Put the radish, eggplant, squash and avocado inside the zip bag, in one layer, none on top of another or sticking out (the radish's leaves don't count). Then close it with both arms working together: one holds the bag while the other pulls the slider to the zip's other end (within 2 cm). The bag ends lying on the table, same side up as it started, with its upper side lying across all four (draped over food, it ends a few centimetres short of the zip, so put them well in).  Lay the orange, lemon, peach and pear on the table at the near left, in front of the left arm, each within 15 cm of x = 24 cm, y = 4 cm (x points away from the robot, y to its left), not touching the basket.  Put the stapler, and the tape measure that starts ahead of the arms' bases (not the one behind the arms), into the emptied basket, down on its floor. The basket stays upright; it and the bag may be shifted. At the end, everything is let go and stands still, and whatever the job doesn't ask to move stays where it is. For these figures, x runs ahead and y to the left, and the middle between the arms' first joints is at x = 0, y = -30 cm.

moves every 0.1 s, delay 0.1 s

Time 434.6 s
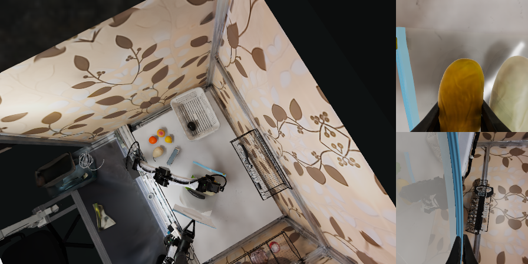C584 R494764157539524589509403522003 L522845196522597491464500407045

L516498487496500494500
L515496487496500494500
L515495487496500493500
L515495487496500493500
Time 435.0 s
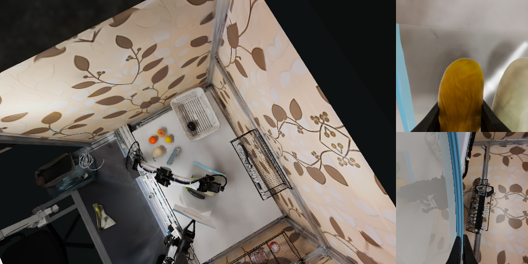C584 R494764157539524589509403522003 L522846196521597491464499407045

L515495487496500493500
L515494487496500493515
L515494487496500493515
L513493488496501493510
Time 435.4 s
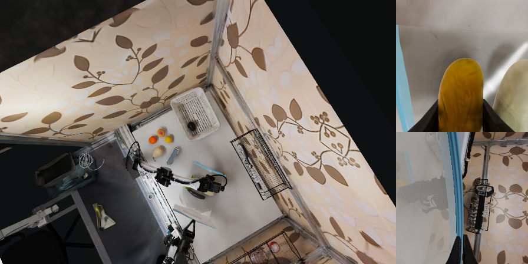C584 R494764157539524589508403522003 L523848196521597491464499407058

L511487491497501493500
L509485493497501494500
L505486496498500496500
L502488497
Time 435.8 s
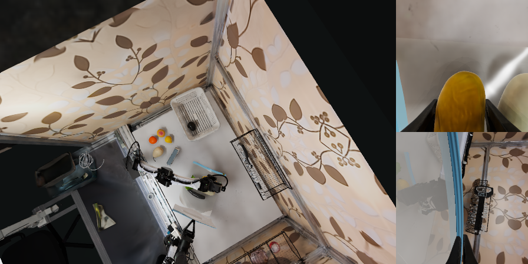C584 R494764157538524589508403522003 L526848194525596489464498407058

L500488498
L500489499
L500489499
L500490499
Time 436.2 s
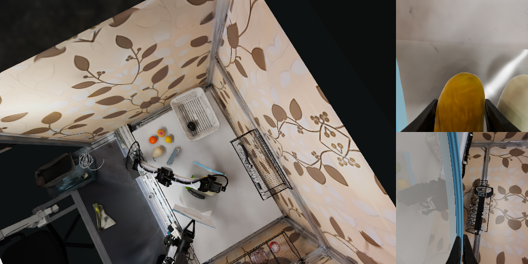C584 R494764157538524589508403522003 L526848194526596488465498406058

L499492499
L499495500
hold
L498504501
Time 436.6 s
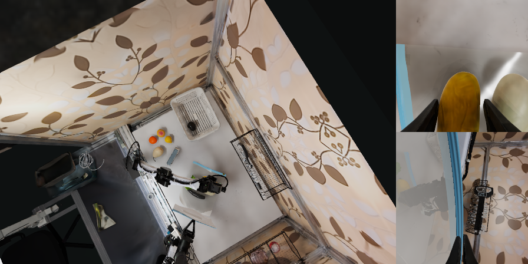C584 R494764157538524589508403522003 L527844194528595488464499407058

L498505501
L498505501
L498505501
L498505501
L498504501
L498504501
L499504501
L499504501
L497491502500500500500
L495478502500500498500
L494458504499500495500
L495437505498500491500
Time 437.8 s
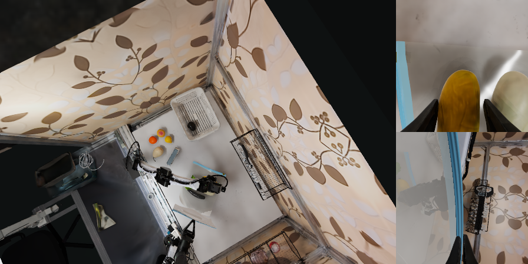C584 R494764157539524589508403522003 L525843194527596488464498407058

L490432530498494491508
L483439554499488494508
L476458577500482500511
L477470592501478503507
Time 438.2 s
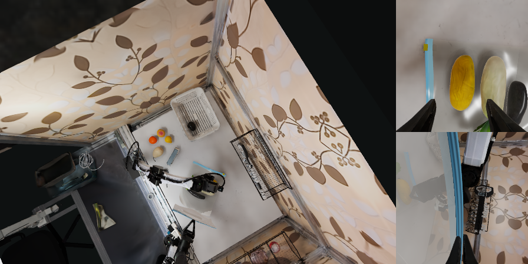C584 R494764157539524589508403522003 L519823204534593488471498404069

L474479594501477505511
L470482590502478507508
L468479586502479506512
L467477586502479506508
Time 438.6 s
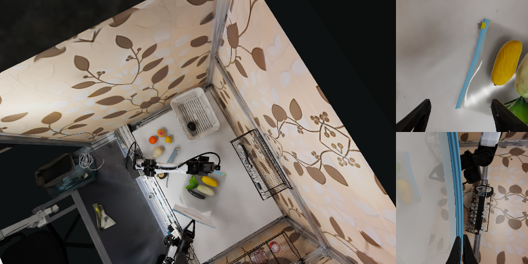C584 R494764157539524589508403522003 L512818234530595496495498400083

L466479588502478505508
L466480589502477505500
L468483588503477503500
L468485587503477502500
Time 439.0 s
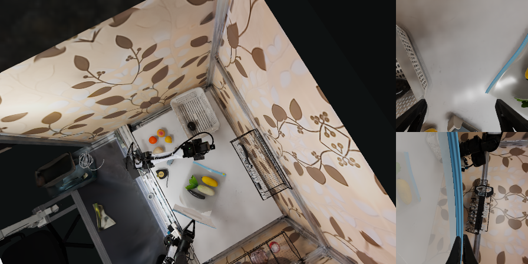C584 R494764157539524589508403522003 L503814259525597502517498402090

L470491580503479501500
L473494574503480501500
L479498562502483502500
L484503554501485503500
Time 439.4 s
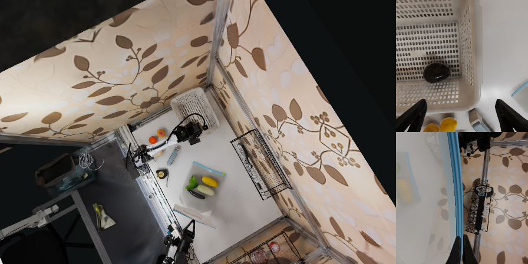C584 R494764157539524589508403522003 L492809287524596511542500409090

L488513541500489505500
L489520532498491507500
L492522520497494507500
L496520513498496506500
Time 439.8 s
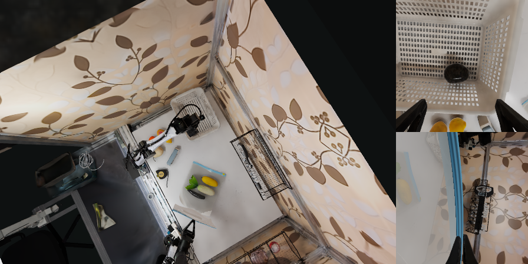C584 R494764157539524589508403522003 L489810296521597512550500413090

L497516508499498505500
L498512507499498504500
L498510507500498504500
L498510507500498503500
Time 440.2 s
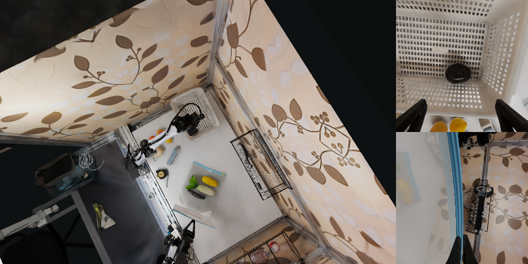C584 R494764157539524589508403522003 L489813297519598511551500414090

L498509507500498503500
L498509507500498503500
L499508507
L498506506
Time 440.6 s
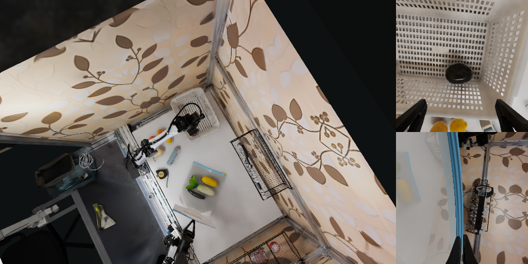C584 R494764157539524589508403522003 L489815298517598511552501414090

L498501503
L499498501
L500498500
L501498500
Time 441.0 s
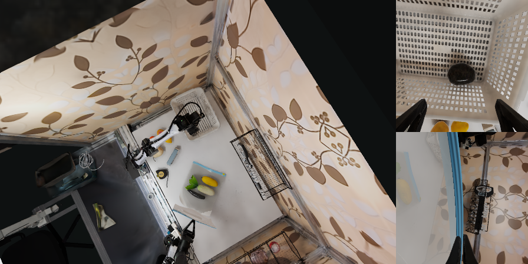C584 R494764157539524589508403522003 L488815299515598511552501415090

L501498500
L501498500
hold
hold
hold
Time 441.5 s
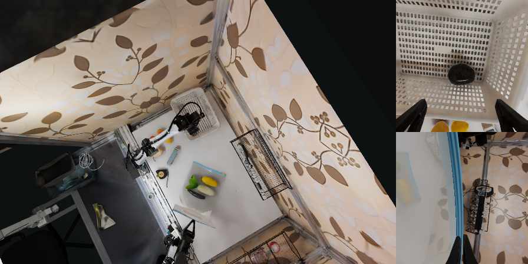C584 R494764157539524589508403522003 L488815299516598511552501415090

L500511499499501502500
L500522500497501504500
L500538500495502507500
L500554501494502510500
L499559500493502510500
L498556500493502510500
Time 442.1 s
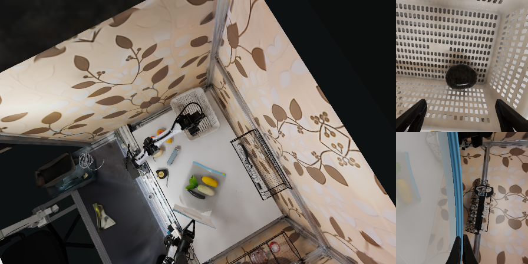C584 R494764157539524589508403522003 L488826299508599506552501415090

L499547500495502508500
L499541501496502506500
L499534501496502505500
L498530500497502505500
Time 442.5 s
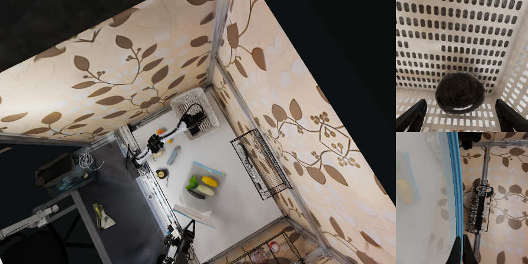C584 R494764157539524589508403522003 L488839299501600501552501414090

L497525499497501505500
L498519500498501503500
L499511500
L500506500
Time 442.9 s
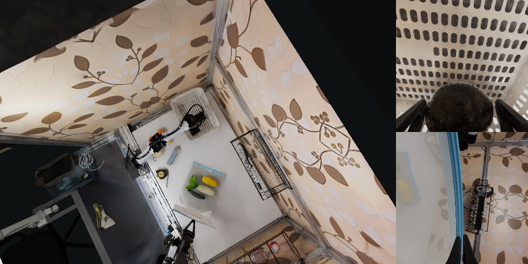C584 R494764157539524589508403522003 L488844298497600499552500414090

L499506500499501501495
L498506500499501501495
L498506500499501501490
L498506499499501501490
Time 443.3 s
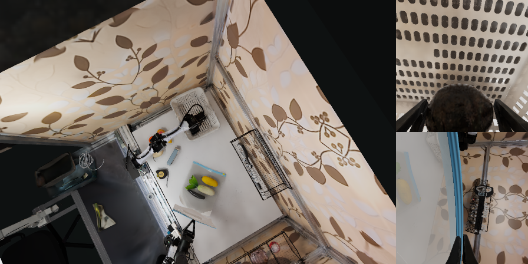C584 R494764157539524589508403522003 L488844299498600499552500414083

L498506499499501501490
L498505499499501501490
L498505499499501502490
L498504498499501501490
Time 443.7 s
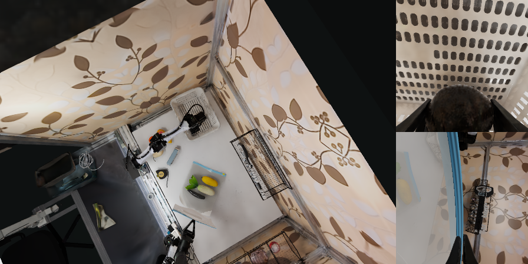C584 R494764157539524589508403522003 L488845299498600499551500414073

L498503499499500501490
L499502499499500501490
L498502499499500501495
L499502499499500501495
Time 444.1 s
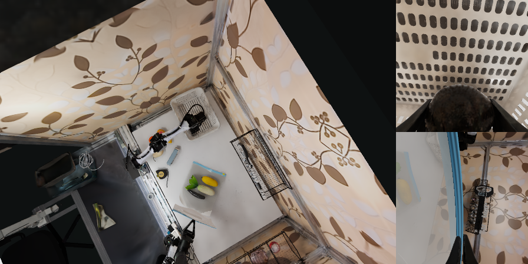C584 R494764157539524589508403522003 L488845299498600499551500414072

L499502500500500500495
L499502500500500500505
hold
L499502499
L498501499
L498501499
L498501499
L499488499501500499500
L499475499502500497500
L500454499505500493500
L501434500508500488500
L503406499512500482500
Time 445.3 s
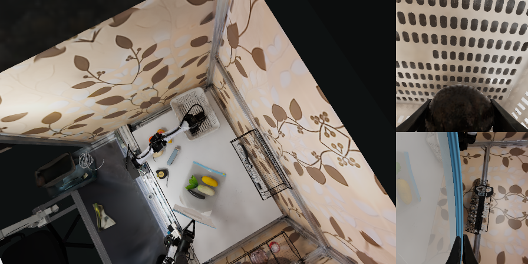C584 R494764157539524589508403522003 L487843298498600499550500414072

L507383499516501477500
L511386475514506478500
L512401450511511483500
L513433423505517492500
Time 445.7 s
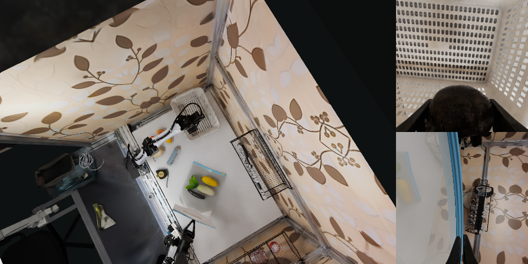C584 R494764157539524589508403522003 L488816296515598511549502413072

L515460403500521499500
L511479397497521504500
L507485401497519504500
L504488405498518502500
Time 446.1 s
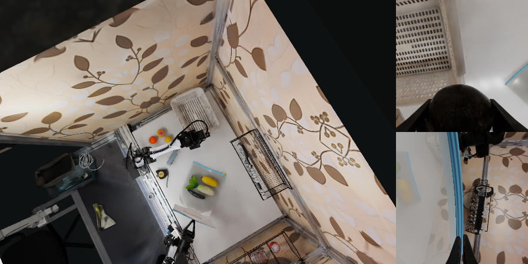C584 R494764157539524589508403522003 L494812264512599504524501403072

L504490406498518501500
L505493407499518499500
L508495407499518497500
L509503408499518497500
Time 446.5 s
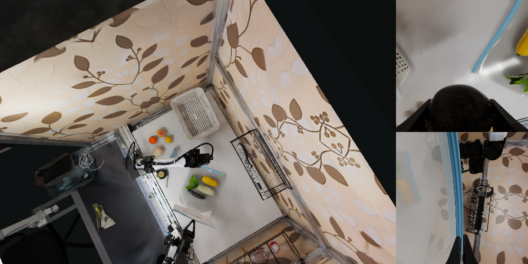C584 R494764157539524589508403522003 L496816233505600500500500400072

L512508409499518497500
L513521421499515500500
L515529432499513501500
L512532457499507501500
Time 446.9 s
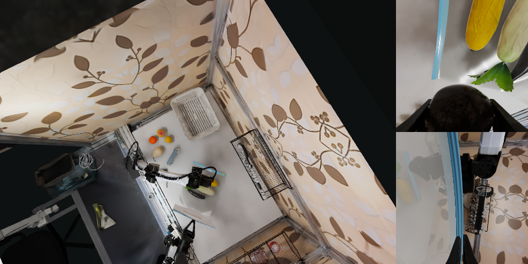C584 R494764157539524589508403522003 L497826206499600500478500402072

L510532477499502501500
L509526491499499500500
L507524494
L506522494
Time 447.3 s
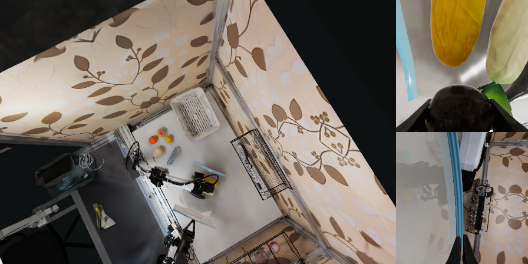C584 R494764157539524589508403522003 L498839202494600502475500403072

L506519494498498497500
L509512493498498495500
L510507493498498495500
L509501493498499495500
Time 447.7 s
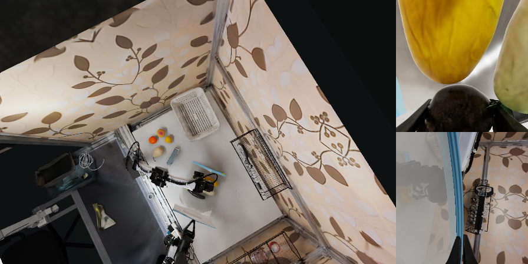C584 R494764157539524589508403522003 L497845202492600502475500403072

L508499494498499496500
L508499494498499496500
L508499494499499496500
L508498494499499496515
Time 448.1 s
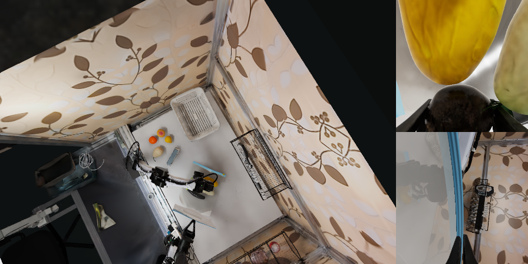C584 R494764157539524589509403522003 L497846202492600502475500403072

L508498494499499496515
L507498495499499496510
L502495496
L499495498
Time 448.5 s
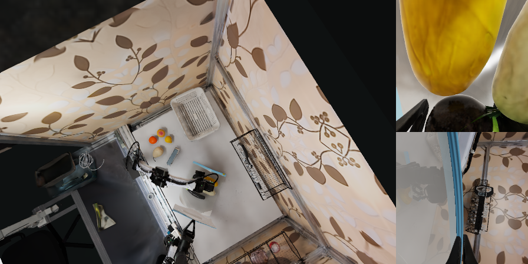C584 R494764157539524589508403522003 L499847201496600501477500403086

L499494499
L499494500
L499494500
L500494500
L500494500
L500495500
L500495500
L500495500
L500495500
L500495500
L500495500
L500495500
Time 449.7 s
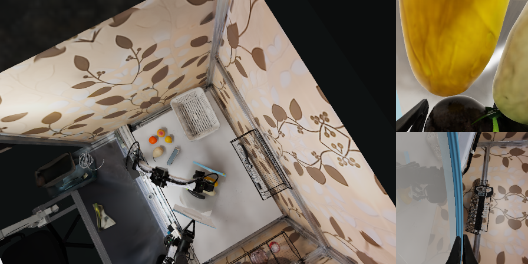C584 R494764157539524589508403522003 L499847201496600501477500403086

L500497500
hold
hold
hold
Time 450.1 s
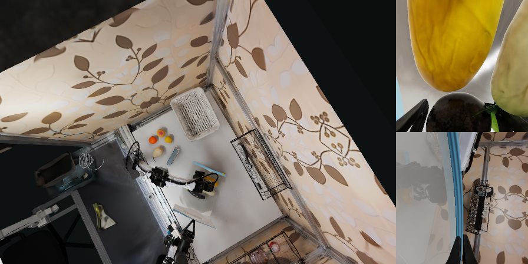C584 R494764157539524589508403522003 L499846201497600500477500403086

hold
L501487500
L501473500499500499500
L497460499498499496500
L490454499497499494500
L479462498495498492495
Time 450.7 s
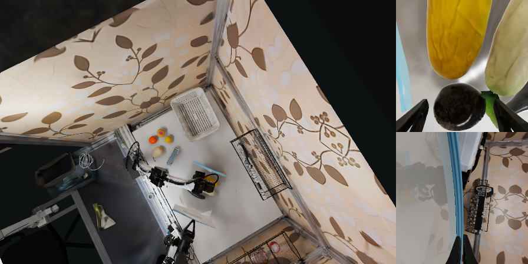C584 R494764157539524589508403522003 L499836201500600499477500403086

L471474497494497490495
L468490494493496489492
L474497490491495486492
L478498488489495482492
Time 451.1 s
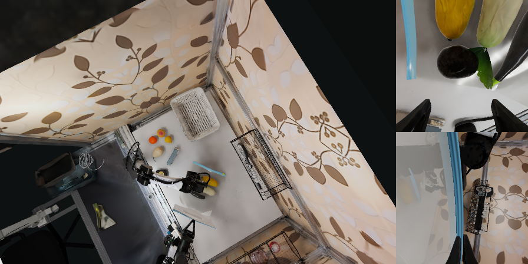C584 R494764157539524589508403522003 L484828202507600496480498402076

L478496487488494480492
L478493486487494478492
L479491485487493477492
R506505511498500501500 L478491485487493477492
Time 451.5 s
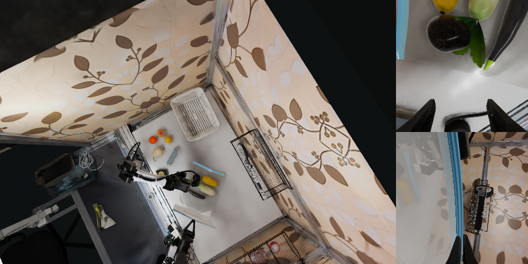C584 R494764157539524589508403522003 L470826201524596488483492402064

R511510522496500502500 L478491486487493478492
R520518539493501504500 L481491489488493479492
R525521551491501504500 L484491491489492481492
R526521554489501505500 L492492492491493484492
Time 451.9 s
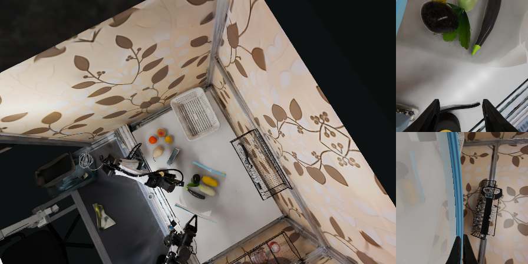C584 R499771167537534586513406532003 L457824199541589479485484402053

R525520552487501505500 L496494493493493487492
R523523548484501506500 L503496495495494490492
R520523544483501507500 L505498496496495492492
R517528541481501508500 L509499497497496494492
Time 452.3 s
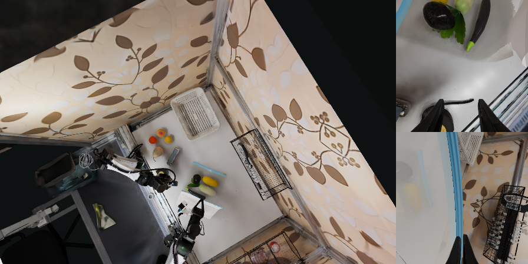C584 R508780185534552579521414547003 L452823198550584477487480403041

R515536537478501509500 L510499496498497495492
R513545534476500510500 L511500496499498496492
R511550531475500511500 L510500496499499496492
R509555526474500511500 L510500496499499496492
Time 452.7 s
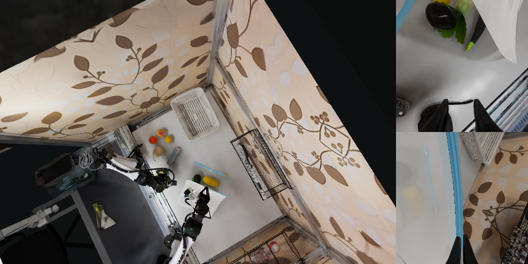C584 R514790198530567568527426561003 L452823198551583477488480403031

R506557522473500511500 L510500496499499497492
R503558516473500511500 L509500496499499497492
R501559511474500511500 L507501497499499498492
R498560505473500511500 L504501498500500499492
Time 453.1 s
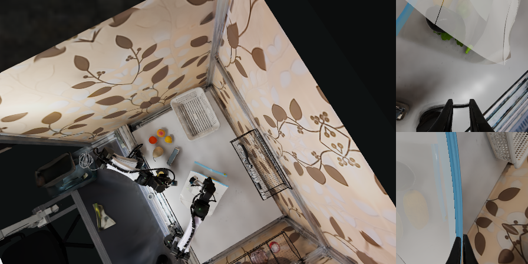C584 R520807211522584549534446577003 L454822197553581477489479403018

R497560502473500511500 L502500499500500500492
R495557499474499511500 L501500500500500500494
R494554495475499511500 L500500500500500500495
R491545490477499510500 L500499500500500500495
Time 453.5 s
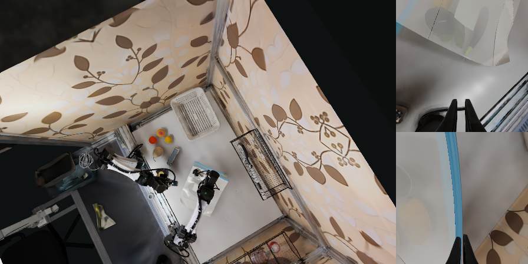C584 R523823217515593533538464585003 L455823197554581477489479403007

R490537487480499509500 L499500500500500500495
R488529484483499507500
R488524484484499507500
R488522483486499506500
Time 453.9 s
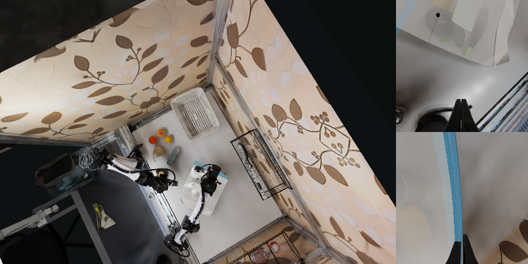C584 R524829218511596525539473588003 L455823197554581477489479403000

R488521483487499505500
R487519482488499505524 L504503491499500499500
R488518483489499505524 L508507482499500497500
R488506484492500503515 L515513467498500495500
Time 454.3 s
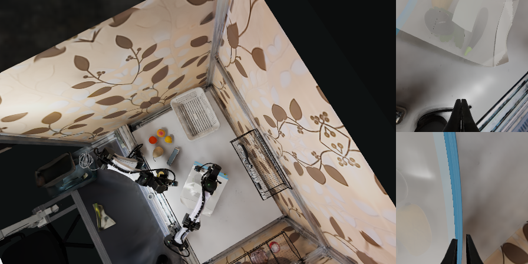C584 R524830218510597523539475589025 L455823194554580476487479403000

R489492485496500502500 L522517458497499493500
R500487483501516505500 L528516451495498490500
R512479482506532508500 L533513447493497487500
R523475483510546511500 L535510446492496486500
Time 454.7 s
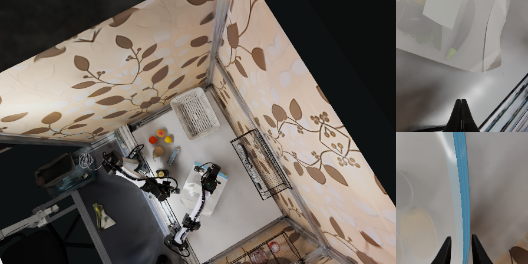C584 R523832216509598520549479585026 L460832180556579475484480403000

R531478483512554513500 L537507445491496485500
R533486482512558516506 L534507454491496486500
R529492483512559517506 L531506461491496486500
R525492486512559517505 L524509475492496489500
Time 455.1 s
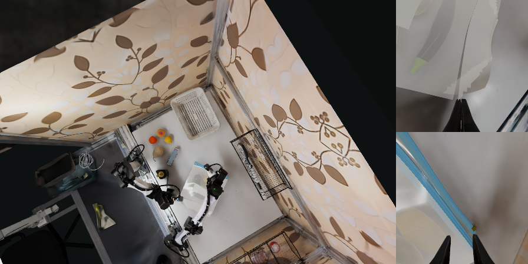C584 R535830211512596524587479543031 L466842167562574473483479404000

R524490488513558517500 L518513484493497491500
R522487491513552515500 L513513491494498493500
R520488491511547514500 L508515496496498495500
R515489492509538512500 L505514498498499497500
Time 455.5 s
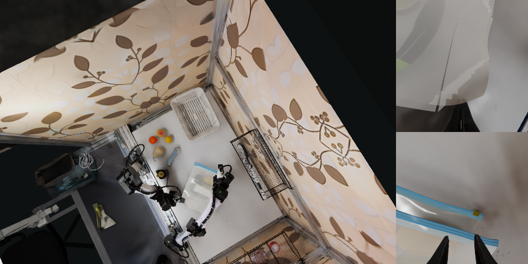C584 R543830207514596526599489490032 L470847163567568471484475405000

R511490495508530510500 L503515500
R507491497506521507500 L500513501
R504493498505515505500 L499511503
R502493500504509504500 L498509503
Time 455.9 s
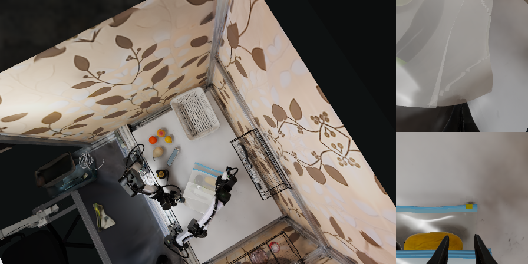C584 R546829206515595527594496465032 L471848162569565470484473405000

R501494500503505503500 L498509503
R500494499502502502500 L498509504502500502500
R500494499 L498509504502500502500
R500495498 L498509503502500502500
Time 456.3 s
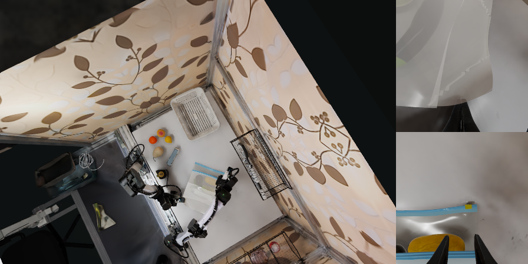C584 R547829206515595528592497461032 L471848162570565469483473405000

R500495498 L497509503503500502500
R499496498 L497509504503500503500
R499497499 L497508504503500503500
R498497499 L496508504503500503500
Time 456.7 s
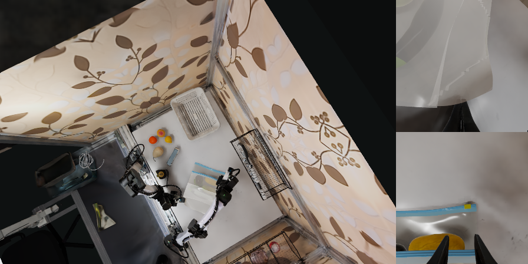C584 R547828206514595529592498461032 L471848162570564469484473405000

R498498499 L496508503503501503500
R498499499 L496508504503500503500
L496508504503500503500
L496507503503501503500
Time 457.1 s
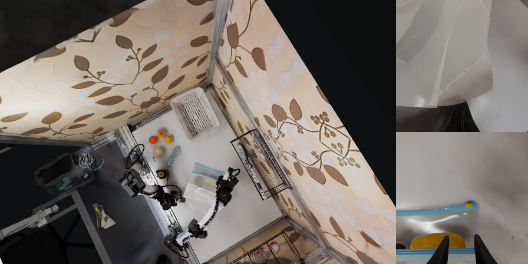C584 R547828206513595529592499461032 L471848162570564469484473405000

L496507504503500503500
L496507503502500502500
L496507503502501502500
L497507504502500502500
L497507504502500502500
L496507503502501502500
R506508504502499499500 L495510504502500502500
R511516508503498499500 L493512504502500502500
R516527514505497499500 L493512504502501503500
